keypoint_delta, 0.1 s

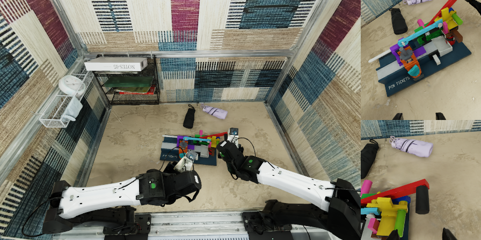R 220 692 417, 10 49 87, 99 1 -12, 42. L 3 633 275, 25 62 74, 83 25 -49, 30. Camera 863, -1 78 63, 100 1 0

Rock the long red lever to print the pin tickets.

R499498501495502501504501500 L469501466521477510519467518
